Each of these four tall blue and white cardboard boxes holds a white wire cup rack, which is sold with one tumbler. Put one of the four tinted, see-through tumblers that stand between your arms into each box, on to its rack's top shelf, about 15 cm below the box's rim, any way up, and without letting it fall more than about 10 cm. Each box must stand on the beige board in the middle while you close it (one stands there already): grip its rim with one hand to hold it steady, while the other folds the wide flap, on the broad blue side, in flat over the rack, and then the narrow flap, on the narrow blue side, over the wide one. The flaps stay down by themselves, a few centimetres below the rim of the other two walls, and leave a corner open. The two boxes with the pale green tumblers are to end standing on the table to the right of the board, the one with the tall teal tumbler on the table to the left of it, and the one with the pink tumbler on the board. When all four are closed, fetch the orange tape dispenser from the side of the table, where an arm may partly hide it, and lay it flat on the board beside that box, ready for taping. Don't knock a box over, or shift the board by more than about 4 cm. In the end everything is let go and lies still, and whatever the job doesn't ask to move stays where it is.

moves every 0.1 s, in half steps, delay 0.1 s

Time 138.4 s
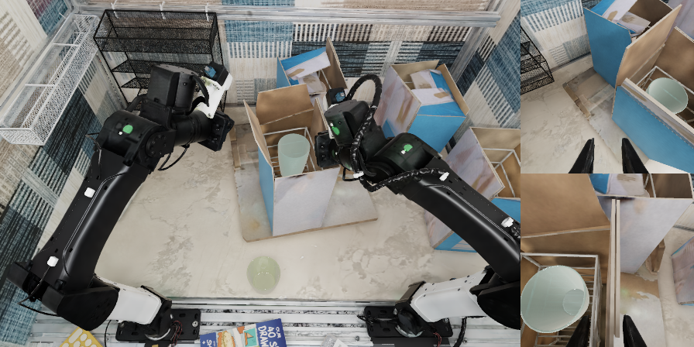C556 R535639371483561577598500521028 L482624370542561567584500446025

hold
hold
hold
hold
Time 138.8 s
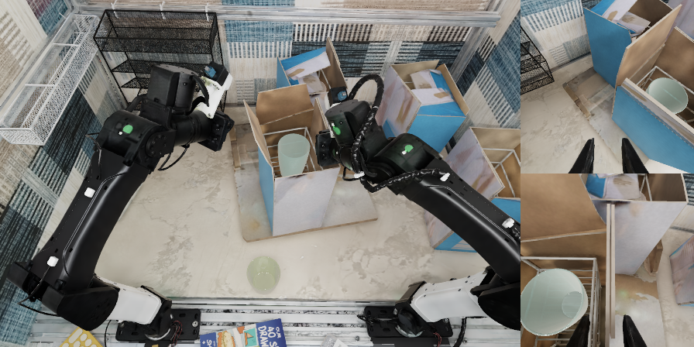C556 R536638371484560578598501520028 L482624370542561567584500446025

R500502500500500500472 L500500500500500500475
R498502500500500500472 L500500500500500500475
R500502500500500500490 L500500500500500500490
R496502498498498500495
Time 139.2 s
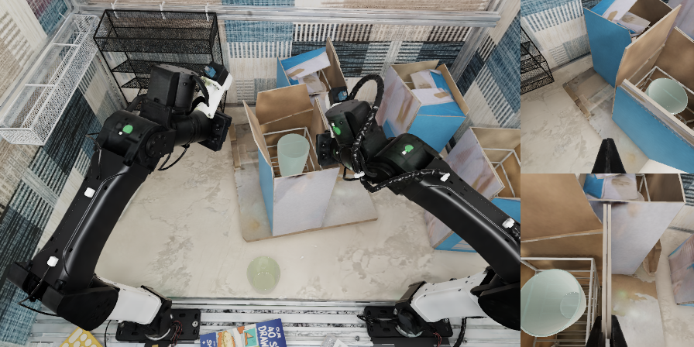C556 R536638371484560578598500519006 L482624370542561567584500446000

R496502498498498500495
R496502498498498500495
R496502498 L516500503502512500500
R496502498 L531500508504522500500
L549496513502526502500
L559490516502524502500
L573474517500516504500
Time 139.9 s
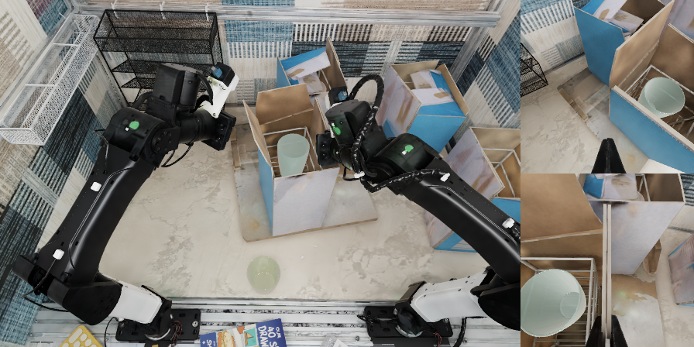C556 R536638371484560578598500519006 L485625373546562564581501441000

L583466509496508504500
L566472502494502506500
L556502502487494509500
L550528503481488513500
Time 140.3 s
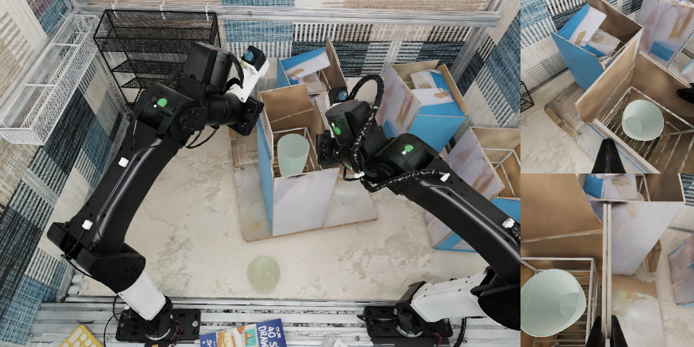C556 R536638371484560578598500519006 L500620376550562560576501435000

L550534505481488513500
L550554503481488513500
L540566499479486513500
L530560496483488511500
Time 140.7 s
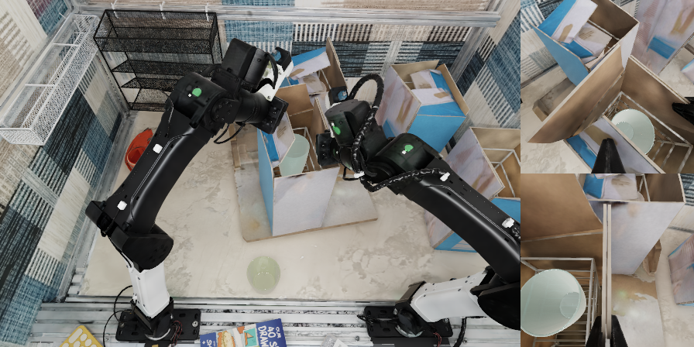C556 R536638372484560578598500519006 L510625377545569557578500438000

L524554498489490509500
L520552499490494507500
L516554499494496504500
L518548499496500502500
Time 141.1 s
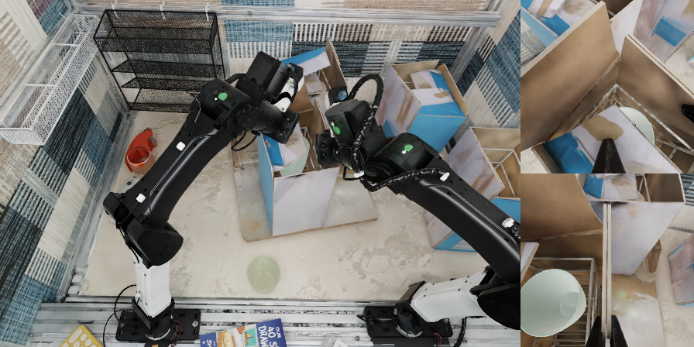C556 R536638372484560578598500519006 L515635377540575552580500440000

L514538497
L508516497506502494500
L506512496506500494500
L506518496
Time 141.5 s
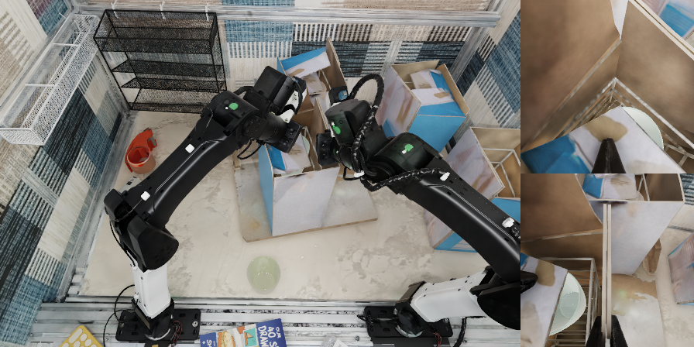C556 R536638372485560578598501519006 L516642377539576552580499440000

L506504496
L506492496
L500476494498506502500
L492462495500512500500
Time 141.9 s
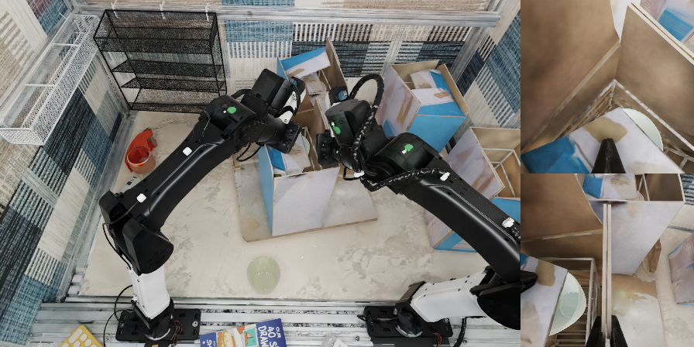C556 R536638372485560578598501519006 L516642378541574553580499440000

L471448490502518498500
L455440487504524498500
L431442491506528496500
L419438485509532491500
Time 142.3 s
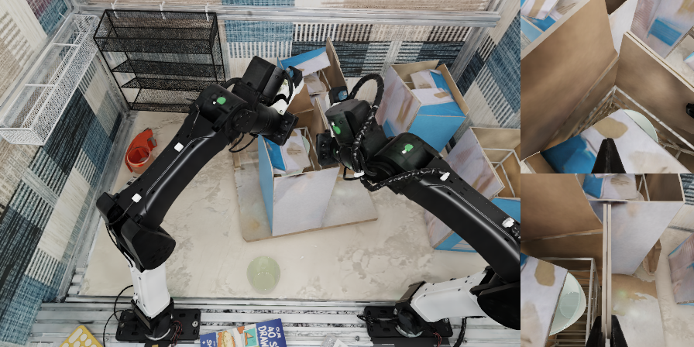C556 R536638372485560578598501519006 L513636379545573552576499435000

L426438479511532489500
L431444483515536487500
L437456492515540487500
L448472499513536487500
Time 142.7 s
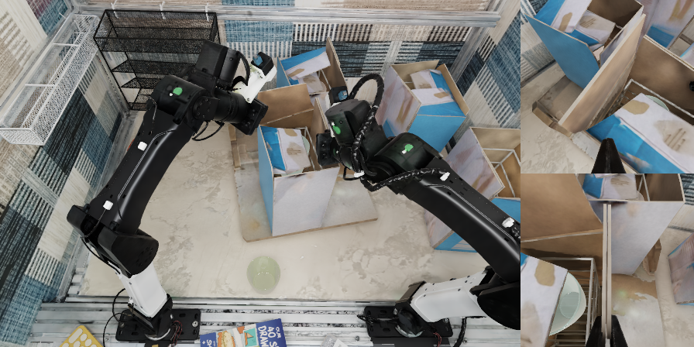C556 R536638372485560578598501519006 L498627380555567550568498427000

L459474521517540483500
L474470532521546479500
L488468527521542481500
L511476545520544477500
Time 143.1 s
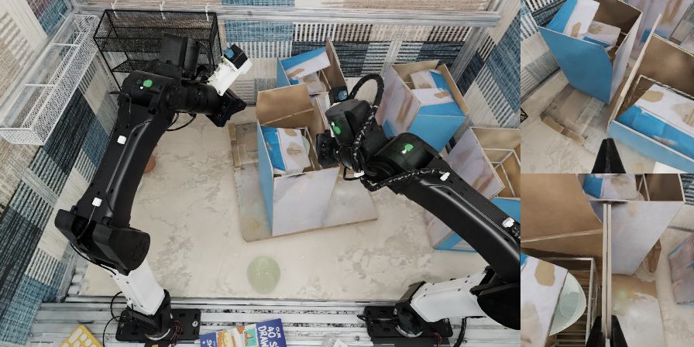C556 R536638372485560578598501519006 L489626386564561546560498420000

L534480554520548475500
L535478542517540477500
L545482537517538477500
L556482528517538477500
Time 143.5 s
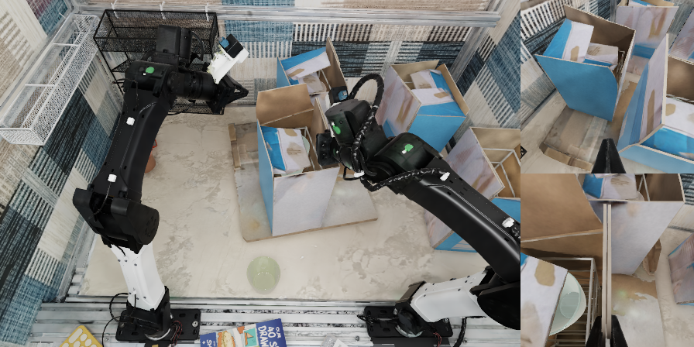C556 R536638372485560578598501519006 L492626396577552538546498411000

L567474520518536475500
L571482511515534477500
L569488487511530481500
L568484473511526483500
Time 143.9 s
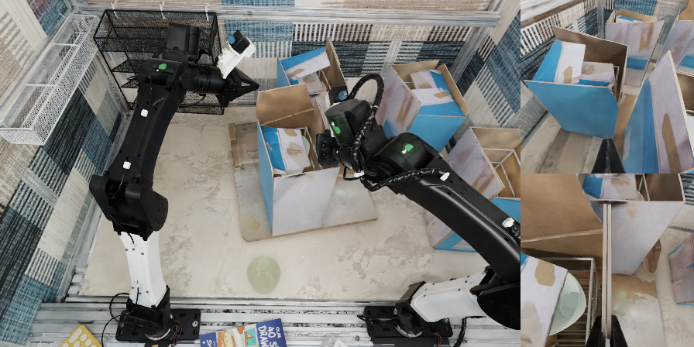C556 R536638372485560578598501519006 L499626401585543530534499406000

L557484454507520487500
L542486439505514492500
L529468420504504500500
L522450412508496505500
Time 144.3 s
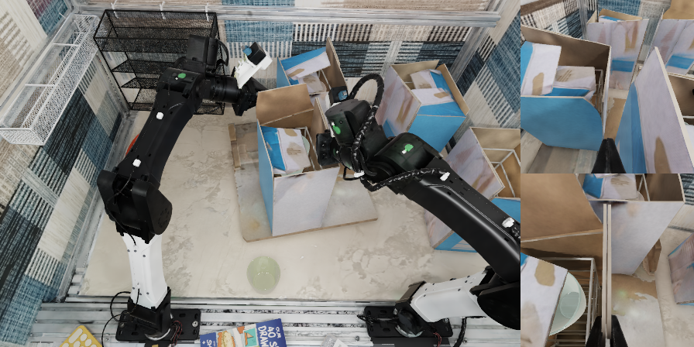C556 R536638372485560578598501519006 L508632397588541522526496404000

L517456419505486516500
L515478427496478526500
L510508441486470533500
L503530450477464540500
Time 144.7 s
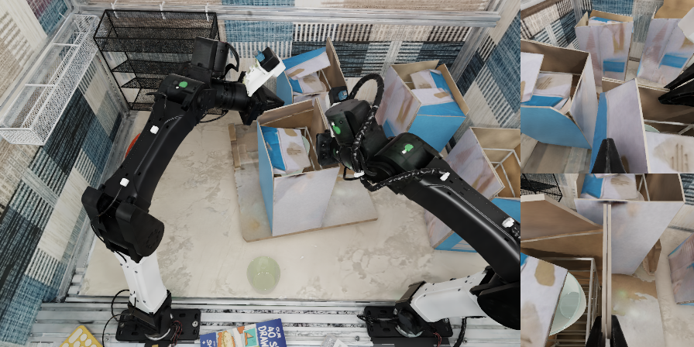C556 R536638372485560578598501519006 L513627385584547527530501405000

L497536458475460540500
L491530460475458540500
L492540470472460536500
L491550479472462534500
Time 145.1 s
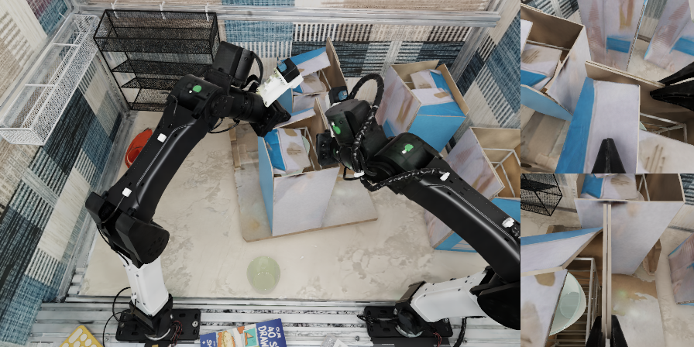C556 R536638372485560578598501519006 L516630378570563535545500411000

L489558487472468530500
L487554491474472526500
L487542491479476521500
L489532491483480519500
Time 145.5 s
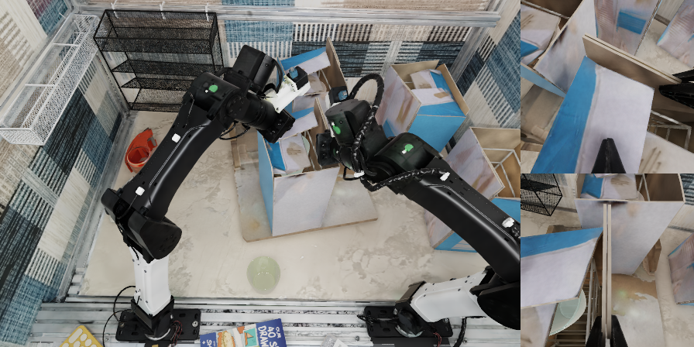C556 R536638372485560578598501519006 L516636376556575536557497418000

L491530489487484515500
L493528490487488513500
L493530490489490511500
L495528490489492509500
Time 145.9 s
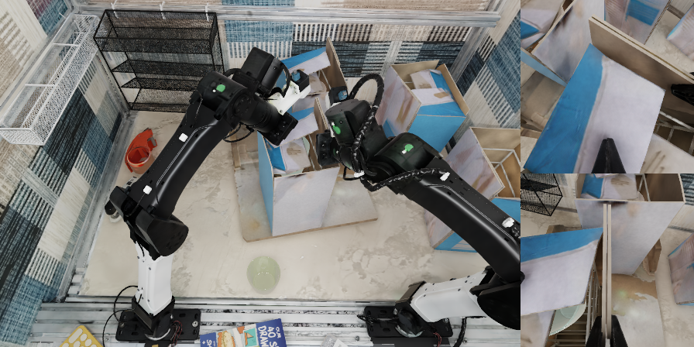C556 R536638372484560578598500519006 L516638376550579537563497422000

L495522490493496509500
L495520490492498507500
L497520490492498507500
L497518490492500507500
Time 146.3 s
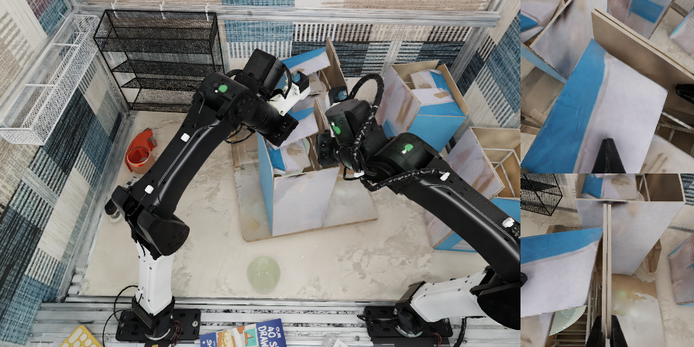C556 R536638372484560578598500519006 L516639376548580537564496424000

L497516490494500506500
L497516492494500506500
L500512494
L500510494
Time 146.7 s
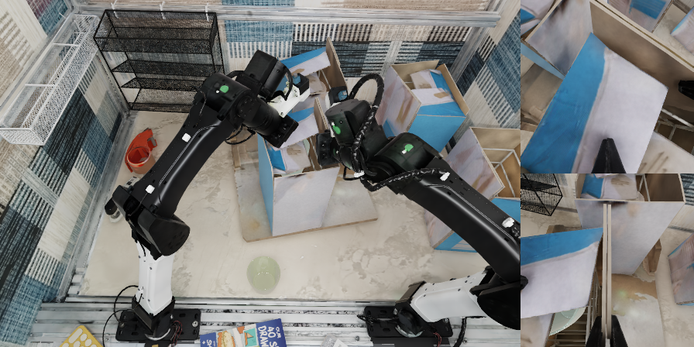C556 R536638372484560578598500519006 L515640375547581536565496424000

L500510494
L500510494
L498510496
L498510496
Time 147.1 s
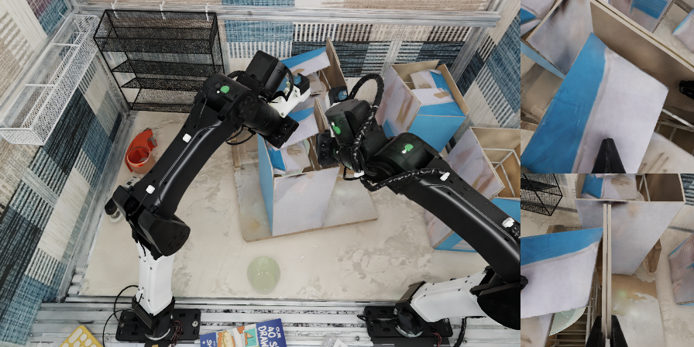C556 R536638372484560578598500519006 L515640375546581537565497424000

L498510496
L498510496
L498508496
L498508496
L498508496
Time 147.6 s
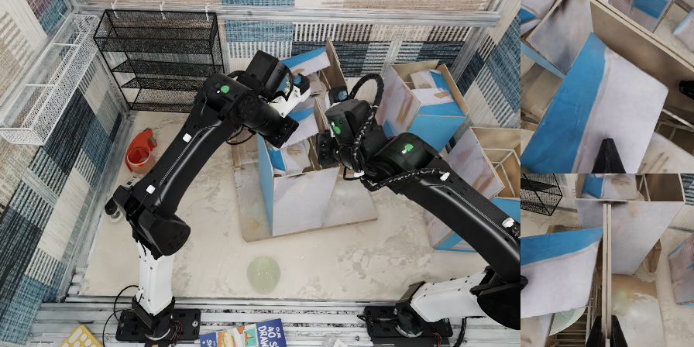C556 R536638372484560578598500519006 L515640375546581537565497424000

R512504501500506496521 L498508498498500500528
R522508501500510494521 L500506498498500500528
R520486497502510494516 L500508496496502500519
R520464493502510496500 L507510484492506501500
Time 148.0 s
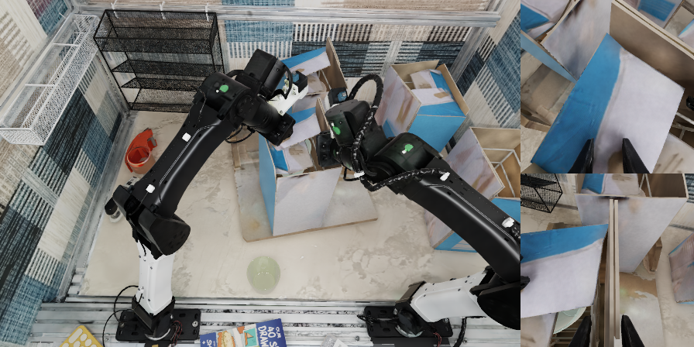C556 R537639371485562577598500520026 L514640378544580540567499426026

R521440491506512498500 L511506483494506498500
R521424491508514499500 L515502485494506496500
R529432488508518499500 L517472491503506488500
R535446490506522500500 L518442493511508479500
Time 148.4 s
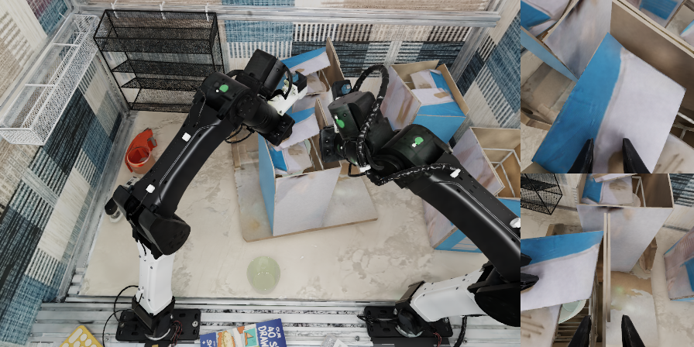C556 R538632369486562577598499519026 L514640377544581539568500426026

R540458491506526498500 L520414497518508473500
R532468496506522498500 L520414497518508473500
R550456497510532499500 L510392493524508470500
R572444499512542501500 L499384490526506470500
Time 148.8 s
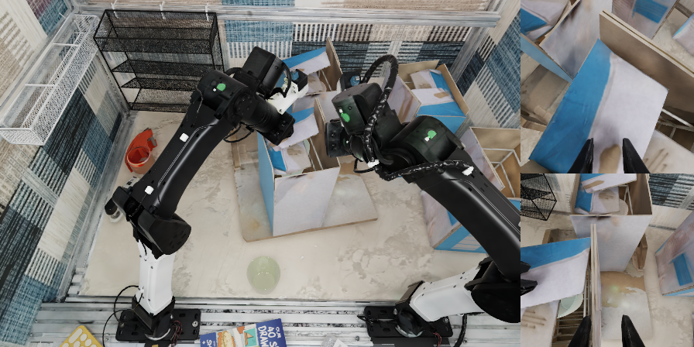C556 R540627368491562578599499513026 L515637376547580538566497425026

R594438502516552503500 L489374483528510470500
R608444503518558503500 L482360477534512470500
R592466504514550501500 L483368479534512472500
R598472503514552499500 L494370464534520474500
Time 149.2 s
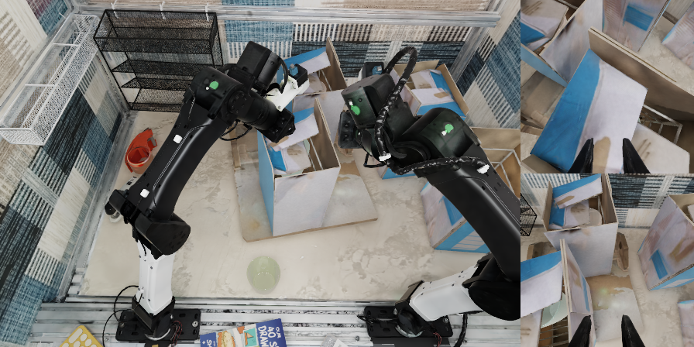C556 R550621368504559581600500496026 L515632373552577537563495422026

R604472503516554501500 L505378454534526476500
R592470504516546501500 L507392459533524478500
R594472504518546499500 L525404448533530478500
R596472502518548499500 L540406435533536478500
